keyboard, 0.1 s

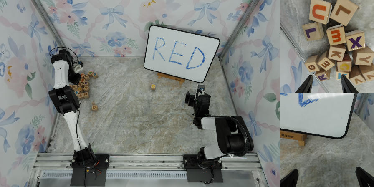R 329 892 486, 15 41 90, 99 -8 -13, 93. L -454 890 581, -14 99 5, 90 15 -41, 47. Camera 972, -2 88 48, 100 2 0

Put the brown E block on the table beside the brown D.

L> f2 i1 q7
